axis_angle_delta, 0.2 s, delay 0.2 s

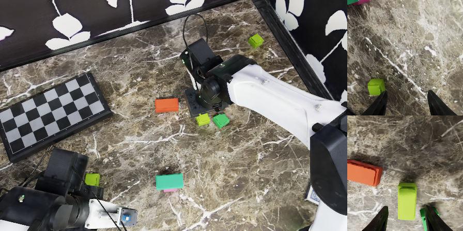R 414 -202 57, 25 2 -97, -3 -100 -3, 50. L 244 123 86, 1 -16 -99, -89 45 -8, 56. Camera 132 -15 763, 36 -14 -92, -35 -94 0

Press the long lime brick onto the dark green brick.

right gripper: 4.9
left position: -0.2 0.4 0.8; rotation: -0.25 -0.19 -0.95 6.0; gripper: 5.4
